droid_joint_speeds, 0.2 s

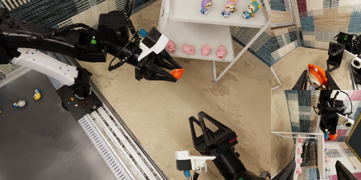R joints 18 59 13 62 -63 -80, 189 -88 244, 15 98 12, -7 -11 99, 73. L joints -40 50 36 15 30 3, 200 34 312, 35 -94 0, -93 -35 -4, 28. Camera -22 -80 700, 27 33 -91, 78 -63 0

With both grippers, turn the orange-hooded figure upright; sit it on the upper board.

[0.03, 0.01, 0.01, 0.00, 0.02, -0.01, 0.21, -0.28, -0.21, 0.15, -0.31, -0.99, -0.11, 0.74]
